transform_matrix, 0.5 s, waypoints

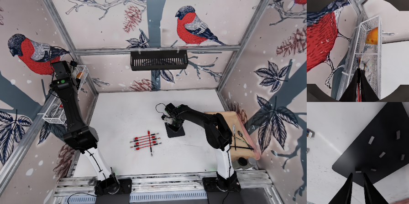R 340 -80 30, 2 0 -100, 77 -63 1, 25. L 485 563 381, 66 52 -54, 17 -80 -57, 8. Camera -101 73 891, 64 0 -77, -2 -100 -1
right matrix: 0.633 0.774 0.017 0.340 0.774 -0.633 0.005 -0.080 0.015 0.010 -1.000 0.030; gripper: 0.025
left matrix: 0.732 0.171 0.659 0.485 -0.283 -0.804 0.523 0.563 0.620 -0.569 -0.540 0.381; gripper: 0.008

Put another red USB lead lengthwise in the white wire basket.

right matrix: 0.633 0.774 0.018 0.340 0.774 -0.633 0.004 -0.080 0.014 0.012 -1.000 0.030; gripper: 0.026
left matrix: 0.742 0.162 0.650 0.472 -0.246 -0.837 0.489 0.562 0.624 -0.523 -0.581 0.376; gripper: 0.000
